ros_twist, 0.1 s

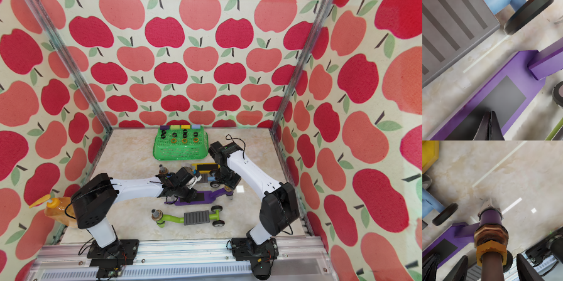R 225 -192 144, -1 -13 -99, -60 -79 11, 51. L 223 -29 33, 16 -47 -87, -60 -74 29, 0. Camera -142 -90 879, 66 -3 -75, -2 -100 2

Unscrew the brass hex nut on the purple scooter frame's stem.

right_twist: {linear: {x: 0.000, y: 0.000, z: 0.000}, angular: {x: 0.00, y: 0.00, z: 0.00}}
right_gripper: {position: 0.049}
left_twist: {linear: {x: 0.000, y: 0.000, z: 0.000}, angular: {x: 0.00, y: 0.00, z: 0.00}}
left_gripper: {position: 0.000}
